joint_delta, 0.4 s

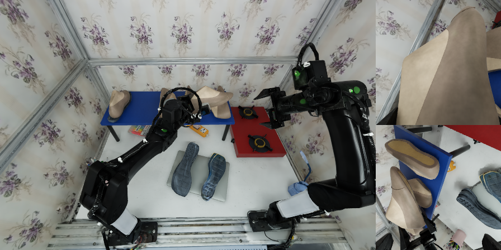R joints 4 90 123 -88 -15 86, 313 -229 387, 55 33 -77, -77 -14 -62, 94. L joints -33 96 74 16 6 58, 438 1 330, 78 -62 -10, -40 -37 -84, 86. Camera -74 83 789, 64 -6 -76, -8 -100 1

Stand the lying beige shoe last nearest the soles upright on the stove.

R518488490507545567501 L412574423865552821459
